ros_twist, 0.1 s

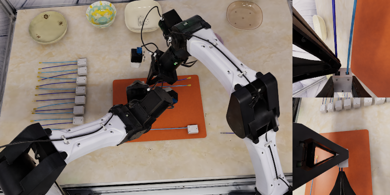R 358 31 105, -27 58 -77, 96 10 -26, 1. L 343 70 92, 82 10 -57, -57 -4 -82, 24. Camera 6 12 853, 37 4 -93, 1 -100 -4

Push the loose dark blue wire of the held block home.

right_twist: {linear: {x: 0.021, y: -0.003, z: -0.004}, angular: {x: 0.00, y: -0.10, z: -0.01}}
right_gripper: {position: 0.013}
left_twist: {linear: {x: -0.005, y: 0.003, z: -0.001}, angular: {x: 0.05, y: 0.00, z: 0.03}}
left_gripper: {position: 0.000}
